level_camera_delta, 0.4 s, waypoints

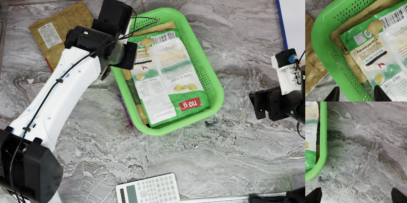R 280 652 261, -19 77 61, 96 1 28, 87. L -92 680 379, 9 90 42, 97 2 -24, 44. Camera 835, -1 94 34, 100 1 0

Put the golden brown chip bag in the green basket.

R500500500500500500501 L349541579499502499499
